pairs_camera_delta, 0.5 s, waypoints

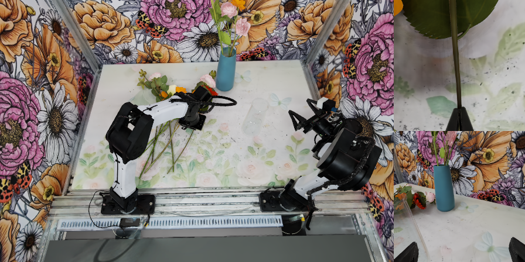R 400 -91 840, -54 -73 41, 84 -48 25, 94. L -10 -22 980, 11 29 95, 93 31 -20, 4. Camera 888, -2 -48 -88

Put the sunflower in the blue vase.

R: position x=+0 y=+0 z=+0 rotation rx=-0.4 ry=+0.0 rz=+0.1 | L: position x=-2 y=-9 z=-22 rotation rx=+1.6 ry=+0.3 rz=-0.3 grip=-4
